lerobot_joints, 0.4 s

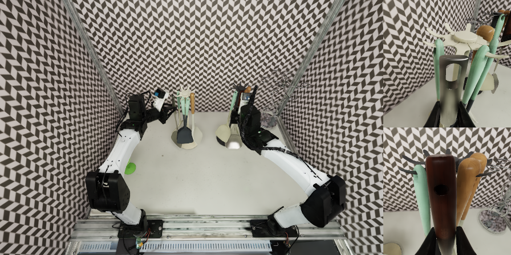R joints 28 85 75 -4 31 6, 450 -165 339, 97 -7 -22, -7 -100 2, 21. L joints -5 91 83 -9 44 12, 456 153 340, 63 -74 -22, -76 -65 1, 20. Camera -111 57 883, 63 1 -78, 0 -100 -2
{"right_j1.pos": 28.1, "right_j2.pos": 84.8, "right_j3.pos": 75.2, "right_j4.pos": -4.1, "right_j5.pos": 31.2, "right_j6.pos": 6.2, "right_grip.pos": 23, "left_j1.pos": -4.9, "left_j2.pos": 91.4, "left_j3.pos": 82.9, "left_j4.pos": -9.1, "left_j5.pos": 43.9, "left_j6.pos": 12.5, "left_grip.pos": 22}

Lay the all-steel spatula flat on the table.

{"right_j1.pos": 31.7, "right_j2.pos": 79.4, "right_j3.pos": 74.9, "right_j4.pos": -11.4, "right_j5.pos": 34.6, "right_j6.pos": 8.8, "right_grip.pos": 0, "left_j1.pos": -1.5, "left_j2.pos": 87.0, "left_j3.pos": 83.7, "left_j4.pos": -19.5, "left_j5.pos": 50.0, "left_j6.pos": 17.9, "left_grip.pos": 0}
